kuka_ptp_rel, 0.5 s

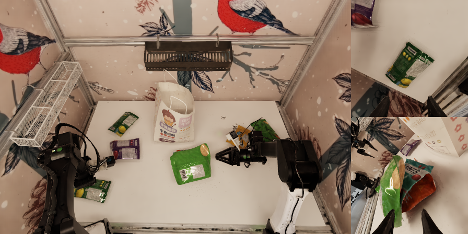R joints -1 115 57 -19 -79 -33, 339 -146 77, 5 98 -19, 70 -17 -69, 37. L joints 22 67 60 -73 2 87, 198 379 157, 15 5 -99, -89 -42 -16, 50. Camera -120 22 909, 64 3 -77, 2 -100 -2

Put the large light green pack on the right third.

R: PTP_REL {A1 -0.06, A2 -0.17, A3 0.07, A4 -0.38, A5 0.10, A6 0.06}
R: GRIP(38.0)
L: GRIP(50.5)
